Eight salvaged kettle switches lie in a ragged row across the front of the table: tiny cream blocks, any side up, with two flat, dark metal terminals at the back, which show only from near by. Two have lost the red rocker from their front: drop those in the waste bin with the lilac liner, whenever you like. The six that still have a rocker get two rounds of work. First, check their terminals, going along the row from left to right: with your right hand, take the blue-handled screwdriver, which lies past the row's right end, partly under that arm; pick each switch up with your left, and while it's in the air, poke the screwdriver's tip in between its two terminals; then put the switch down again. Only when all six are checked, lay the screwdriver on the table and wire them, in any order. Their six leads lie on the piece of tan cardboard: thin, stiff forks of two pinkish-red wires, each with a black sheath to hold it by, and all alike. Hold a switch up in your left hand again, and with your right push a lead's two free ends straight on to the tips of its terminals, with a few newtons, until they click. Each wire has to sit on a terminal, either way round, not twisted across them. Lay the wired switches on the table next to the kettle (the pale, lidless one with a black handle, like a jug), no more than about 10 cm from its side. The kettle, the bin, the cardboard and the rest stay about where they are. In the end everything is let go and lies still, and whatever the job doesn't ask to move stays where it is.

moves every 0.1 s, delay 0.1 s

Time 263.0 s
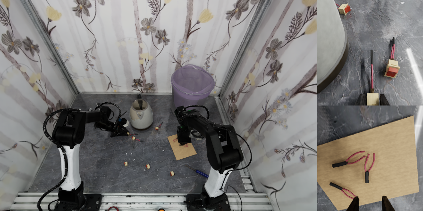C549 R540705357497600497501498400026 L458713375582557490493494400014

hold
L500500501500500500517
L500500500500500500517
L500500500500500500514
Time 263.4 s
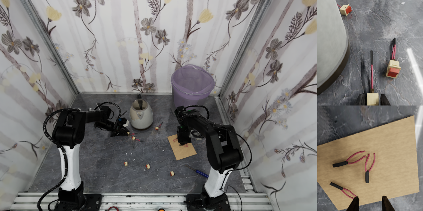C549 R540705357497600498501498400026 L458713376582557491493494400030

hold
hold
hold
L495486498
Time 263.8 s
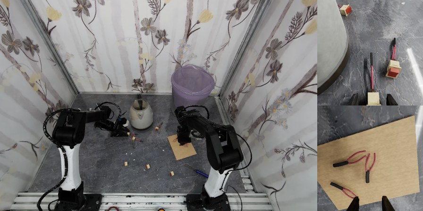C549 R540705357497600498501498400026 L458713376582557491493494400030

L490472496
L488460481501497500500
L488449467503494500500
L493452450504492500513
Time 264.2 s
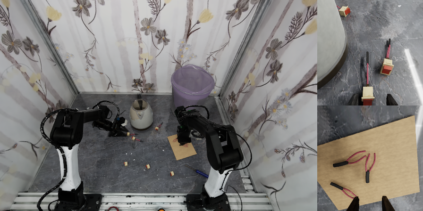C549 R540705357497600498501498400026 L455706371582557492495493400030

L499463445503492500513
L500480445502490501507
L500490446501490501500
L500496447502489501500
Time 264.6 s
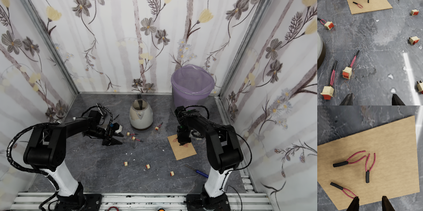C549 R540705357497600498501498400026 L454696350582557498503493400042

L500501450503489502500
L500510451504489502500
L499518453504489502500
L499528469503491502500
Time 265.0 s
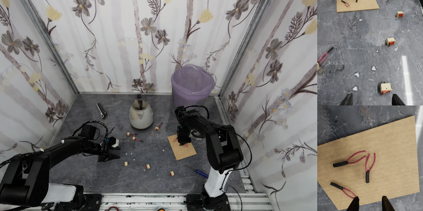C549 R540705357497600498501498400026 L454699328582557507513493401042

L499534485503494502500
L500525501504496502500
L500513507505497502500
L500503509507498502500
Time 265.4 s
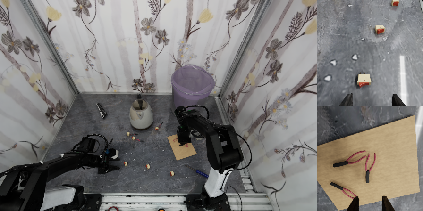C549 R540705357497600498501498400026 L453706325581557509516492402042

L500502507506498502500
L499502504504499502500
L499503503503499502500
L499503501503499502500
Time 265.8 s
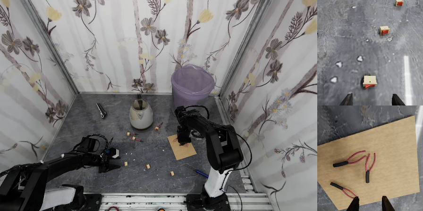C549 R540705357497600498501498400026 L453706327581558511517495402042

L499502500
hold
hold
hold
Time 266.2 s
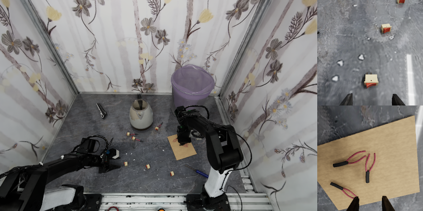C549 R540705357497600498501498400026 L453706327580559513518497402042

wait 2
R500510501 L506507501
R501517502500501500500 L511513503499501499500
R500518502 L511514503
R500516503 L510511506
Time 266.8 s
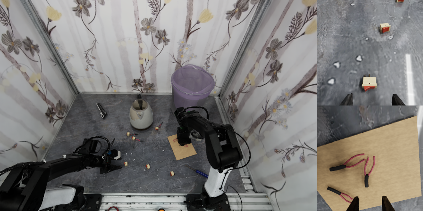C549 R540710356498600496501496400026 L456710326580559509516494401042

R499513505 L509507508503499499500
R499512504502501500500 L509507507
R499512504 L507507506
R499510503 L507506506
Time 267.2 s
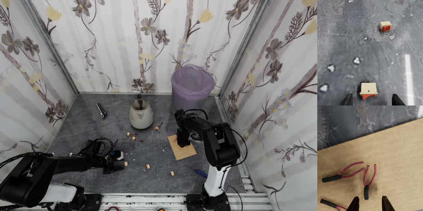C549 R540714357498600497501497400026 L458712327581558510516495401042

R499506503 L505503506
R499506502 L505504504
R499507502 L505504504
R500508501 L505506503
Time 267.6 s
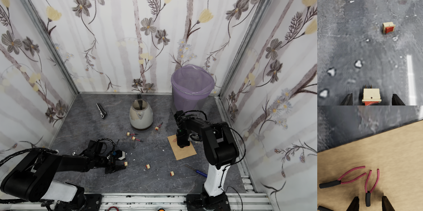C549 R540716357498600497501497400026 L460713328581558511516496401042

R500506501 L504505503
R500505501 L502503503
R500505500 L501501502
R500505500
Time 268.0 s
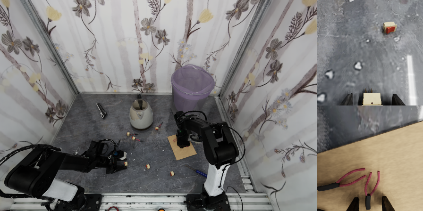C549 R540716357498600497501497400026 L461714328581558511517496401042

R500505500
R500505500
R500504500500501500474 L500502500500500501460
R500504500500501500474 L500502500500500501460
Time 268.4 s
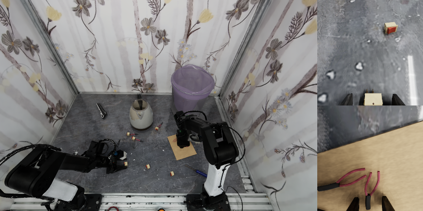C549 R540716359497600500501500400009 L461714328581558512517497401021

R500505496498501500491 L500501500500500500480
R501504496 L500501500500500500480
R501504496 L500501500499500500480
R501504496
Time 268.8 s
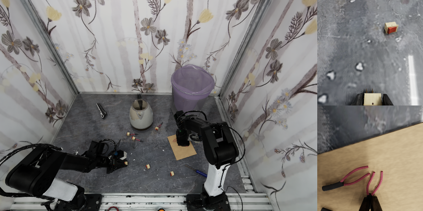C549 R540716359497600499500499400005 L461714329581558512517497401021

R501504496
R500504496
R500504496
R500504496
R501504496
R501504496
R501504496
R501504496
R498489495 L499491499
R496473495 L499482499
R487460495504488499496 L499468503496498501490
R478448497512476498496 L501456511495496500490
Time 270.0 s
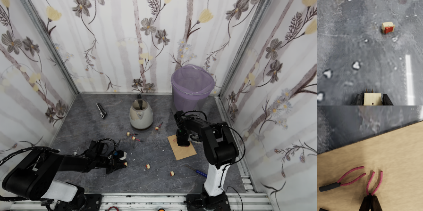C549 R540715357498600497500497400005 L460711327580559510517494402021

R468446499521461498496 L502456514480488501490
R465450500526452496496 L502464510464481503490
R466463500528448493496 L501473507451475505490
R464470504531446492496 L500477507445471506490
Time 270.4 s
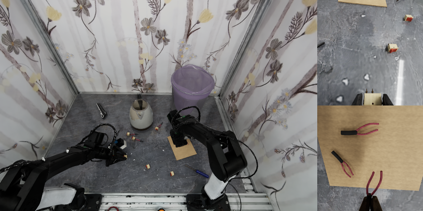C549 R529703353497599514541514410005 L461699334578562507531472409021

R460472509534446492496 L500479507443468508490
R455470513537447492496 L500479507444466510490
R450469516540448492496 L500477508445465512490
R447469517542449492496 L500477509446465513490
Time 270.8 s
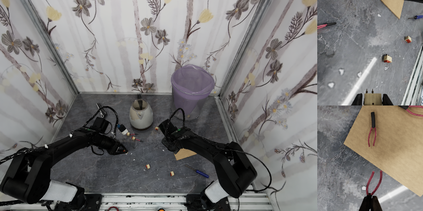C549 R516702348490592537586526457005 L462692340571570493561434457021

R446471517544453493496 L500477509446464515490
R444471518545456494496 L500478508447463517490
R445470519545461496496 L500478508448463519490
R444468520544466497496 L500477507449463520490
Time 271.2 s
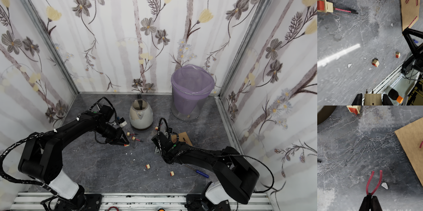C549 R506705346479582553597523503005 L462687345565574482575435508021

R447471519543472498496 L500479507451465522490
R449473517541475499496 L500479505452466523490
R452472515539479500496 L502489503464476517490
R452469515539481502496 L504498501476484512490
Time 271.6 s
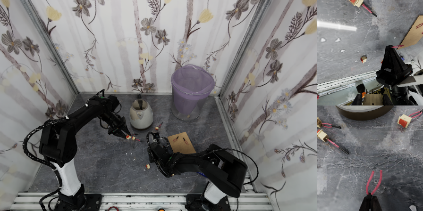C549 R496710346468568566593507537005 L464683352559575471575462555021

R450467514539483503496 L502500495486492507490
R451467512538485504496 L502497495492496504490
R450464510539487504496 L501494496497498502490
R448460509540488505496 L500493497
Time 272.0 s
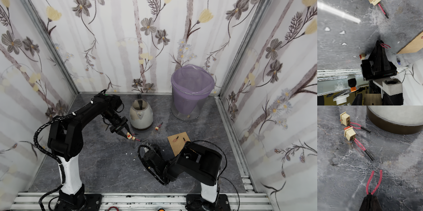C549 R486715346459553574583487554005 L464684351557575466573472563021

R448448508533492508496 L500494497
R453446506524496506496 L500494497
R465443506517499509496 L500494497
R474449507513500511496 L500494498
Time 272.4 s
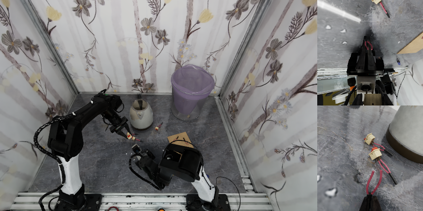C549 R474711347453538580577473558005 L464684351557575466573474564021

R485459506509501510496 L500495499
R487461505508501511496 L500496500
R486461505508501512496 L500497500
R486461505507501512496 L500497500
